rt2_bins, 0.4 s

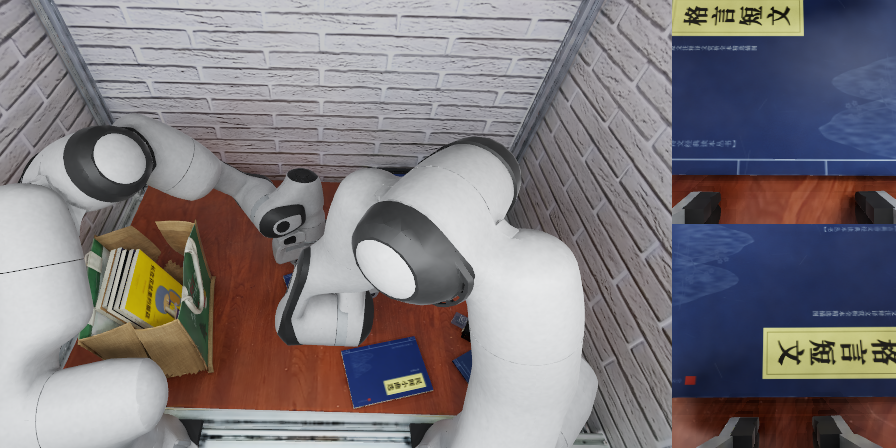R 317 -55 20, 15 7 -99, 39 -92 0, 29. L 468 8 16, -16 -6 -99, -38 92 0, 75. Camera -115 -40 891, 63 -1 -78, 1 -100 3

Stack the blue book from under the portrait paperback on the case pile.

0 128 128 125 128 128 128 157 128 128 126 128 128 128 1
